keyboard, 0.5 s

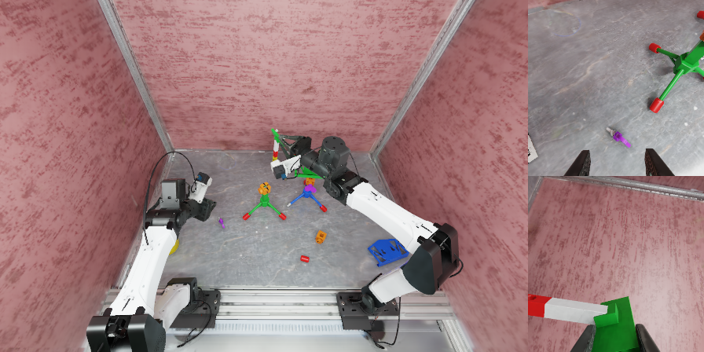R 74 467 526, -70 4 71, -13 -99 -8, 33. L -184 660 410, 32 68 66, 91 -4 -41, 43. Camera 863, 2 78 63, 100 -3 0

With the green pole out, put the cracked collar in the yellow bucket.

R> x13 L> d60 f2 w23 i5 e12 l2 z8
